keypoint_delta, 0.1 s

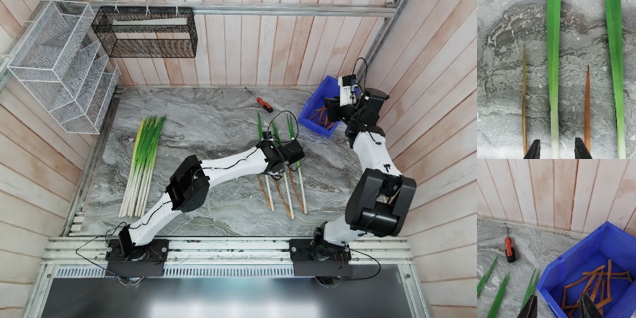R 327 660 600, -23 39 89, 97 2 24, 31. L 113 839 441, 2 88 47, 100 -6 7, 28. Camera 895, 0 88 48, 100 -1 0

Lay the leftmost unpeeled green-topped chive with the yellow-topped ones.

R491498480467479490471478507 L509519497486500504477493501
